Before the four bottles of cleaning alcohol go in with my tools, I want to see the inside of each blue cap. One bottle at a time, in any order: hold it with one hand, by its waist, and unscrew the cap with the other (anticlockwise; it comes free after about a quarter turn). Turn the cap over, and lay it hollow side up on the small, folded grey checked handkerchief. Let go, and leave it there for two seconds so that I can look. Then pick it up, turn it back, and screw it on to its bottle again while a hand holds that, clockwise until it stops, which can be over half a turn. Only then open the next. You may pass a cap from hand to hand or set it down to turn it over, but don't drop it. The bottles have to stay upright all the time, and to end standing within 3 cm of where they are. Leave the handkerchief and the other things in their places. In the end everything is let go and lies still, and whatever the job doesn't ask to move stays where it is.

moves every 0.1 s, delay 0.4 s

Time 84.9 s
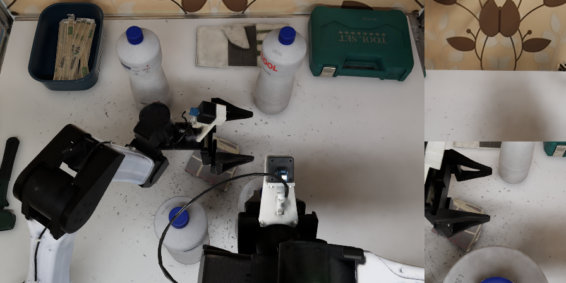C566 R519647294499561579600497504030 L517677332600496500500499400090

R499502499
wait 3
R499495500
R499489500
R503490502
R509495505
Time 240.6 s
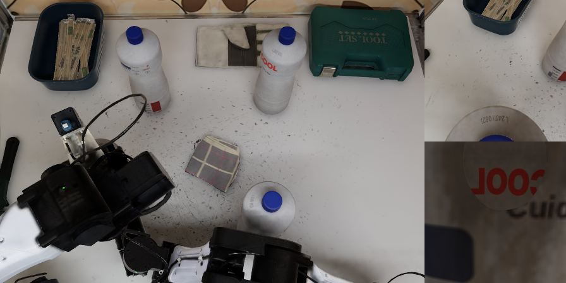C566 R445681315460484590591496540077 L447651311464560571589501545030

R500494499501496501490 L502510500496521507490
R500493499501496501490 L502508499497523507490
R500491498501495501490 L502507499497525507490
R499489497501495501490 L502504499498527507490
R499488497501495501490 L502502498499527507490
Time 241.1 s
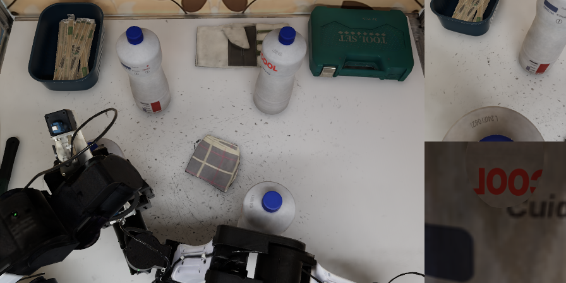C566 R445681315456485588590496544077 L447651311483560578597495525030

R500486497500495501490 L502499498500528508490
R500483496501494502490 L502497497500528508490
R499482496501494502490 L502495497501529507490
R499481495501494504490 L503493497502529505490
R500482495501493505490 L505493496503531504490
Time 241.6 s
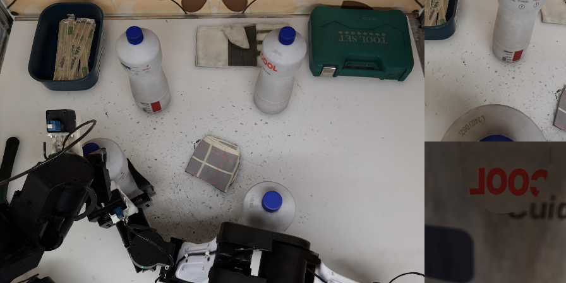C566 R445681315451486586587495549077 L447652311508562578600495493030

R500482494501492507490 L507492494504533506490
R499482493502491508490 L508492494505535506490
R498482493501491508490 L508491493506535506490
R497483493501491508490 L507488493507534505490
R498483493501490509490 L507488493508534505490
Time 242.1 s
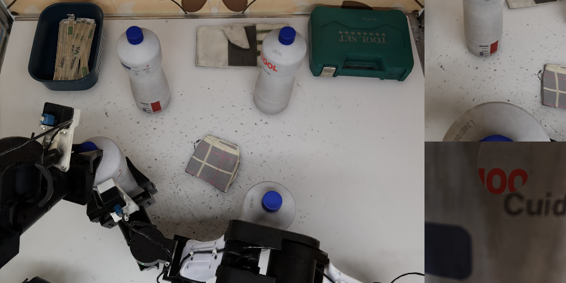C566 R445681315447489584585491552077 L446652312528564572595494469030

R498484493501490509490 L507489493509534505490
R497485492501490509490 L507489493509534504490
R497485491500489509490 L507489493509534504490
R497485491500489509490 L506489492509533503490
R497486491500489509490 L505490492509533502490
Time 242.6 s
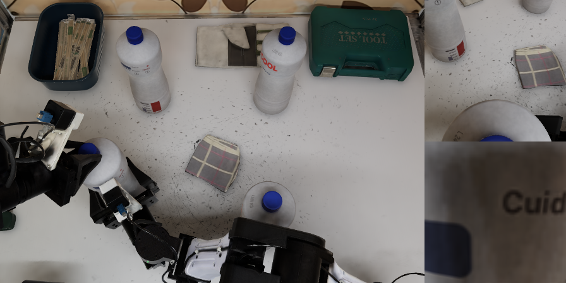C566 R445681314442490581582490557077 L447651311552564556577493436030

R496486491501489508490 L504492491508532502490
R496486491501490508490 L504492491508526501490
R495487491501490508490 L504492491507519501490
R495488490501491508490 L503493492508514501490
R495490491500492508490 L503494493506511501490
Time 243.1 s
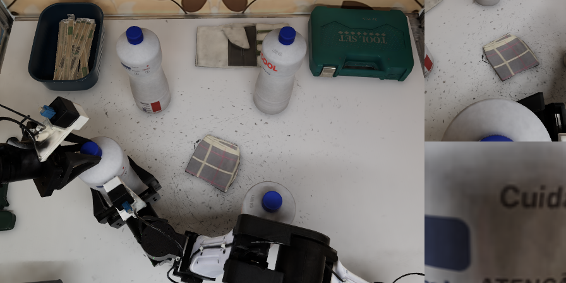C566 R446681315439490578579491561077 L448651312569564535550494413030

R494493492500492508490 L502496494505509501490
R494496492500492508490 L502499495504509501490
R494498492500492508490 L501500495504508502490
R494501492499492508490 L501502495504509502490
R494502492499492508490 L501504495504509502490
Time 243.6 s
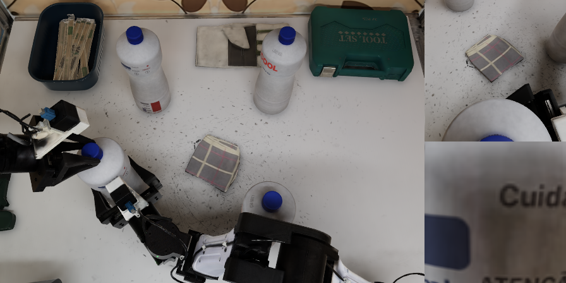C566 R446681314437489577577491563077 L448651311574562526536497407030

R494504492499491508490 L501505495504510503490
R493504492499491507490 L501505495504509504490
R493504491499491507490 L500505495503508504490
R492504490499491506490 L499505495503506505490
R492504490499491506490 L499505495503506505490
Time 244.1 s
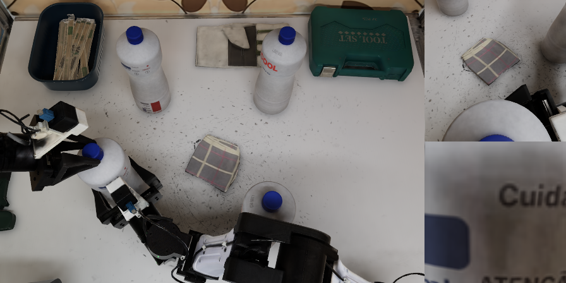C566 R446681314437488577577492563077 L449652311576560524533497406030

R492504491499491506490 L499505496502505505490
R492504491499491506490 L499505496502505505490
R492504491499491506490 L498505497502504505490
R491504491498491505490 L497505497502503505490
R491504492498492504490 L497505497502503505490
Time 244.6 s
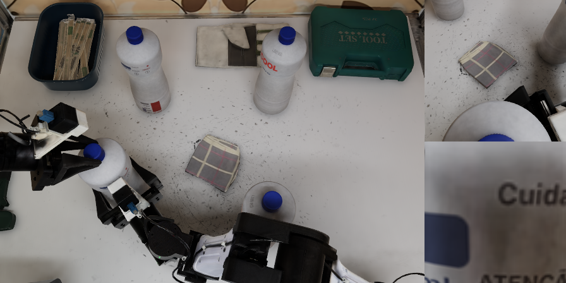C566 R446681314437487576577492563077 L449652311577559523530498405030

R492504494497493503490 L497505497502503505490
R492504494497494502490 L497505497502503505490
R492504494497494501490 L497505497502503505490
R492504494497494501490 L497505496502503505490
R492504494497495501490 L497505496501503505490
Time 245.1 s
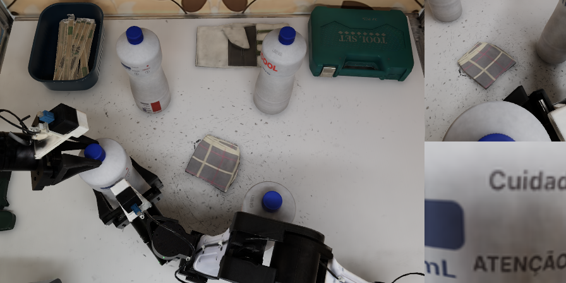C566 R447681314436484575577494564077 L449652311578559522529498404030

R492504494497495501490 L497505496501503505490
R492504494497495501490 L497505496502503505490
R492504494497495500490 L498505496502503505490
R492504494497495500490 L498505495502503505490
R492504493497495500490 L497504495502503505490
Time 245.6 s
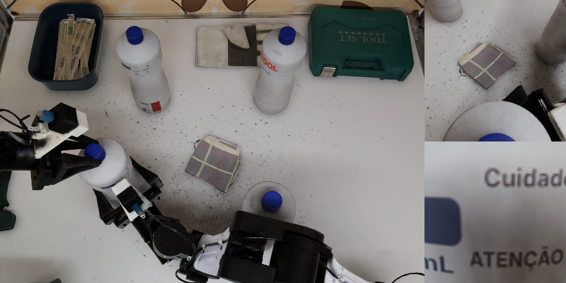C566 R446681314435483574576495565077 L449652311578559522529498404030

R492504494497495500490 L498504496502502505490
R493504494497496500515 L498504496502502505490
R493504494497496500514 L498504496501502504490
R492505494499496497511 L498504497501502504490
R496503497505501491500 L497504501500499504490
R496502497507502489500 L497504502499498503490
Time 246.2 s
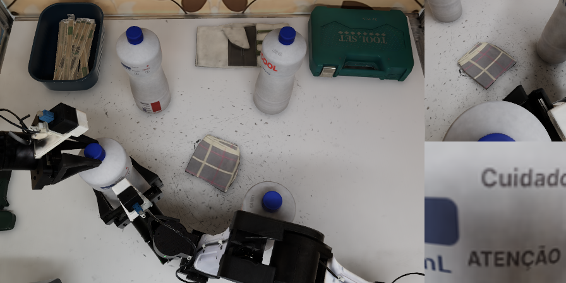C566 R446680314435483574576497565078 L449652311578559522528498404030

R496502497508502488500 L497503503499498503490
R501501495508502487500 L497503503499498503490
R505500494507502487500 L497503503499498503490
R511500487507502486500 L497503503499498502490
R516495481506503487500 L496503503499498502490
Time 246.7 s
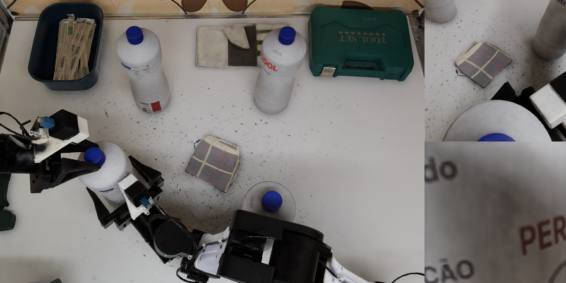C566 R445681313433483572571510569090 L449652309578560520524501403030

R522487474506504489500 L496503504499497501490
R524476471507505492500 L496503504499497501490
R523470473508506494500 L496503504499497501490
R520466479509507496500 L496497504
R519464488510508498500 L497493503
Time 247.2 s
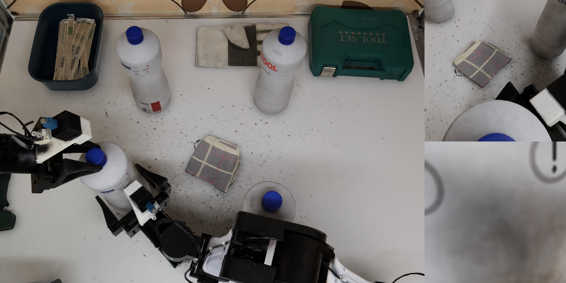C566 R450689309429494570569506572091 L450652309577561519523501403030

R521462499511511499500 L497489503
R523460508512514500500 L498487503
R522459511512514500500 L498485502
R521459511512514501500 L499482501
R521460511512515501500 L501480501502499497490
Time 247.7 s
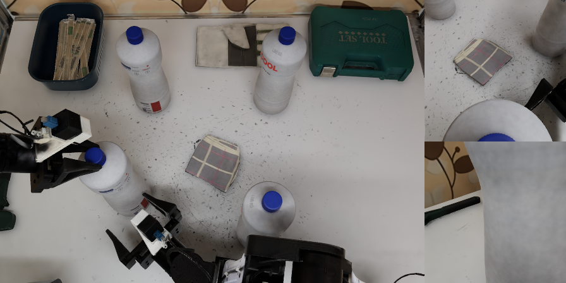C566 R454692295423502564564504577091 L450652309576562519524500403030

R521460512512515501500 L503477501502499496490
R521461512513515501500 L504476501503499494490
R519460515513516501500 L506476501503499493490
R517460518513516502500 L507476501504500491490
R516459519513516502500 L508477502504500491490
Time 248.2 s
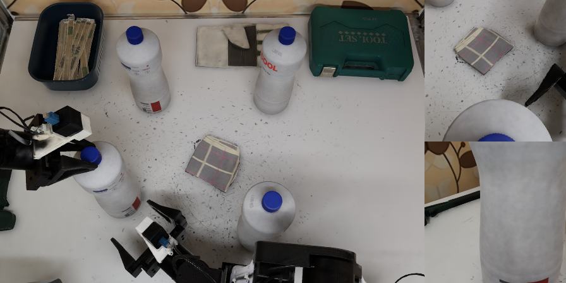C566 R457692291422505562562504578091 L447652309572567518525499403030

R516459519513515502500 L509477502504500490490
R516459519513515502500 L509477501504500490490
R516460519513515502500 L509476501504500490490
R515464518513514501500 L509477502504500490490
R514475516512513498500 L511478502505500489490
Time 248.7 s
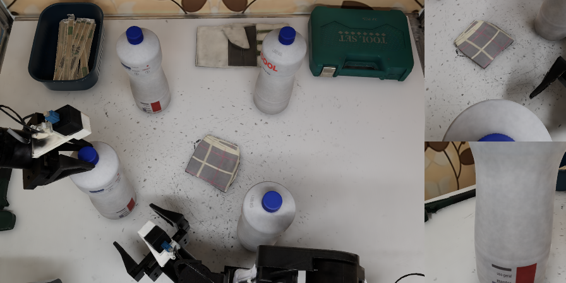C566 R458692290422505563563504578091 L447652309570569518525499403030

R512487513510511496500 L513480502505501488490
R509496511508509494500 L513482502504501488490
R506499508507506494500 L513482502504501488490
R503500505505504494500 L512483501504501489490
R501501502504502496500 L511485501503501490490
